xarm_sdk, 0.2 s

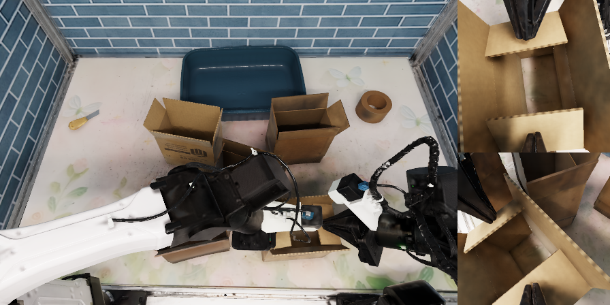R 145 -166 163, 26 71 -65, 84 -50 -22, 0. L 144 -59 162, 9 -53 -85, -99 5 -13, 0. Camera -2 10 715, 48 3 -88, 2 -100 -2
right.set_servo_cartesian([144.7, -166.0, 163.4, -161.4, -46.6, 45.1])
right.set_gripper_position(0)
left.set_servo_cartesian([144.2, -58.7, 161.8, -171.1, -31.1, -97.6])
left.set_gripper_position(0)

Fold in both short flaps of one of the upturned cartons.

right.set_servo_cartesian([149.5, -162.3, 159.7, -163.0, -47.7, 46.3])
left.set_servo_cartesian([143.7, -69.4, 157.9, -171.2, -31.2, -98.0])
